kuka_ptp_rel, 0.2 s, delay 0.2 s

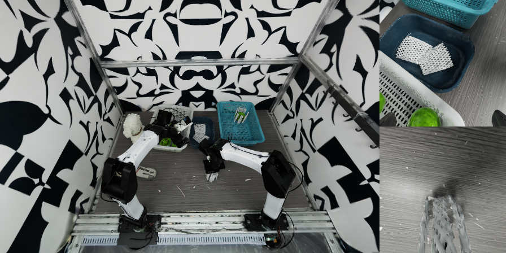R joints 45 106 77 -61 -1 34, 237 -59 64, 0 3 -100, 21 -98 -3, 0. L joints -18 97 79 -32 27 35, 395 89 190, 38 -61 -69, -88 -47 -7, 90. Camera -127 63 907, 63 0 -78, -1 -100 0

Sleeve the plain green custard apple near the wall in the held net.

R: PTP_REL {A1 0.04, A2 0.10, A3 -0.04, A4 -0.01, A5 0.07, A6 -0.32}
L: PTP_REL {A1 1.02, A2 3.96, A3 5.86, A4 -3.46, A5 -2.51, A6 0.53}
L: GRIP(91.8)
